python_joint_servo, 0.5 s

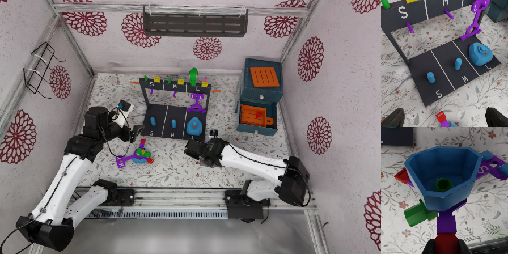R joints 62 76 57 -72 20 67, 148 -150 136, 32 -18 -93, -11 -98 15, 23. L joints -14 51 51 -39 17 12, 258 190 257, 67 -47 -58, -57 -82 0, 88. Camera -150 -33 972, 48 -1 -88, 0 -100 2
right.servo_j([1.087, 1.335, 1.002, -1.250, 0.353, 1.177])
right.gripper.move(0.023)
left.servo_j([-0.249, 0.882, 0.892, -0.681, 0.294, 0.207])
left.gripper.move(0.088)

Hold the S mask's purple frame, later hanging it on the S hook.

right.servo_j([1.191, 1.321, 1.011, -1.154, 0.450, 0.965])
right.gripper.move(0.000)
left.servo_j([-0.337, 1.050, 1.050, -0.897, 0.303, -0.070])
left.gripper.move(0.087)
